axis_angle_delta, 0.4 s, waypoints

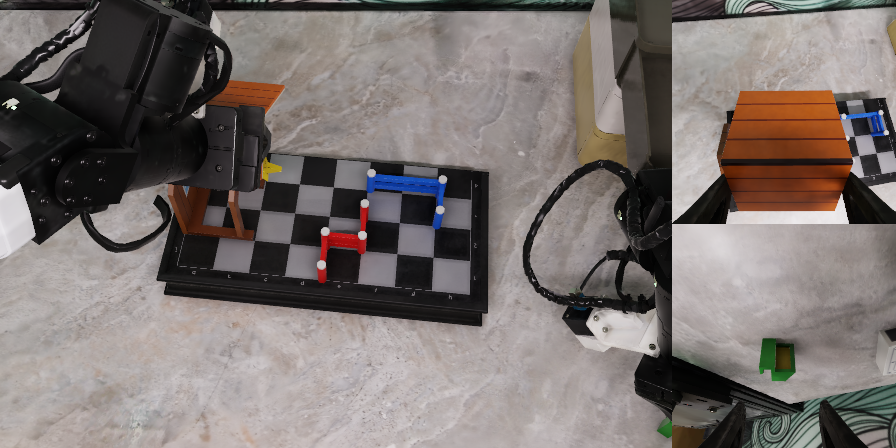R 173 -338 72, -23 -33 -92, 83 -56 0, 51. L 360 103 215, 62 -23 -75, -20 -97 12, 77. Camera -24 -11 731, 50 1 -87, 1 -100 -1

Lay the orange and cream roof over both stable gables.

right position: -0.5 0.1 -0.7; rotation: -0.70 0.51 -0.50 1.9; gripper: 5.2
left position: 0.8 3.2 -2.9; rotation: 0.62 0.69 0.37 14.0; gripper: 3.6
